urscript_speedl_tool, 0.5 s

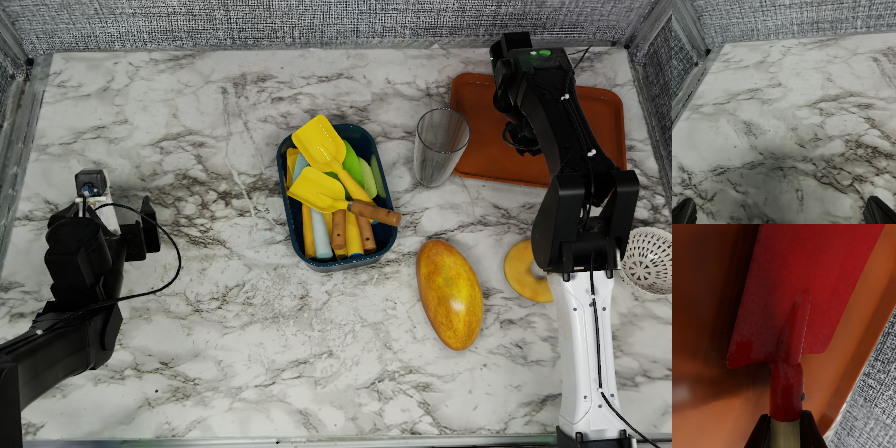R 380 845 528, 63 78 6, 75 -62 22, 16. L -333 776 372, -17 42 89, 98 12 13, 91. Camera 881, 0 91 41, 100 0 0

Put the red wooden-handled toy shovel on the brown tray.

speedl(in_tool([0.000, -0.001, -0.001, 0.00, -0.01, 0.00]), a=5) # right
rq_move(129) # right
speedl(in_tool([0.000, 0.000, 0.000, 0.00, 0.00, 0.00]), a=5) # left
rq_move(0) # left
